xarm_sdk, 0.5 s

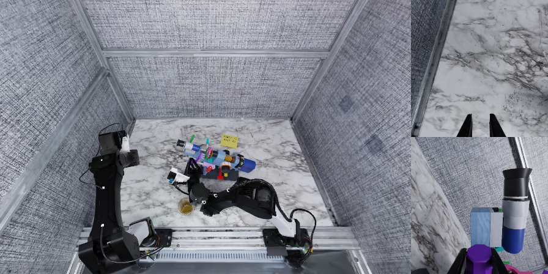R 294 125 169, 98 17 10, -3 -39 92, 24. L 278 386 229, 59 12 -80, 20 -98 0, 19. Camera -132 55 878, 63 0 -78, 0 -100 0
right.set_servo_cartesian([294.2, 125.2, 169.4, 83.5, -22.5, 102.0])
right.set_gripper_position(210)
left.set_servo_cartesian([277.8, 385.6, 228.7, 180.0, -36.8, 11.4])
left.set_gripper_position(167)

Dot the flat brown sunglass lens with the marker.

right.set_servo_cartesian([293.2, 119.7, 169.3, 83.4, -22.7, 102.1])
right.set_gripper_position(76)
left.set_servo_cartesian([277.7, 385.6, 228.4, 180.0, -36.8, 11.4])
left.set_gripper_position(171)
